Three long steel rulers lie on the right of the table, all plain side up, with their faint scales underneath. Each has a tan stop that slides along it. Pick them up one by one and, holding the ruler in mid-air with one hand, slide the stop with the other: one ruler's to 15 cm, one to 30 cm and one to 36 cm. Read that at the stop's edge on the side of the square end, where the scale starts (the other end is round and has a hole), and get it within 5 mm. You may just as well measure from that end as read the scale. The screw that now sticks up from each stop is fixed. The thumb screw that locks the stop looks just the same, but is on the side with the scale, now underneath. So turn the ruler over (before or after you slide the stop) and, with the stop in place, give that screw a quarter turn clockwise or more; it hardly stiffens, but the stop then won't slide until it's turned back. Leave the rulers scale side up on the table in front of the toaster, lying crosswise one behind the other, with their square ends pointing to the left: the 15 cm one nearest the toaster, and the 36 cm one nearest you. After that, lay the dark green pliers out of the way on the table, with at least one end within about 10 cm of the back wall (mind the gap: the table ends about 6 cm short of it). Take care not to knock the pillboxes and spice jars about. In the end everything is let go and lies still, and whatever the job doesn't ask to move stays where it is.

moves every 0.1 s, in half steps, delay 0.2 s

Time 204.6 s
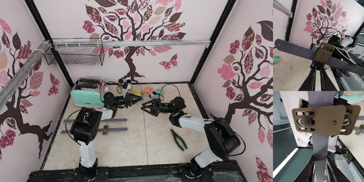C548 R511653353401490496490599498027 L511657373598481501494463407008

L500500500625482505493
L500500500644480507493
L500500500654478507493
L501500498658478507493
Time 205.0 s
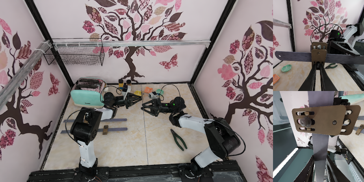C548 R511653353401490496490599498027 L511657373599483499501511401008

L501502498660478509493
L500502497660478509493
L500502497660478509493
L501502496645480508493
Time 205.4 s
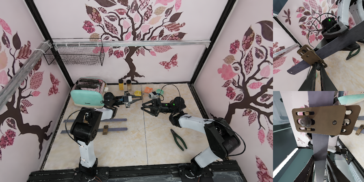C548 R511653354401490496490599498027 L511657373599488500509575435008

L501504496628484507493
L501504496588490507493
L501506496552494504493
L501506496528498503493
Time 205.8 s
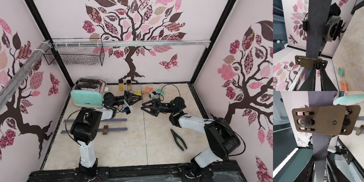C548 R511653353401490496490599498027 L511657374600490502510599487008

L501506496513500503493
L501506496506502502493
L501506496
L501506496
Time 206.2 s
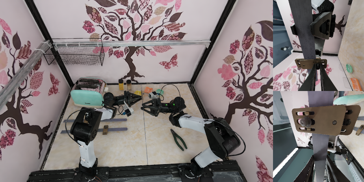C548 R511652353401490496490599498027 L511657374600491503509600504008

L501506496
L501506498
L501506498
L501506498
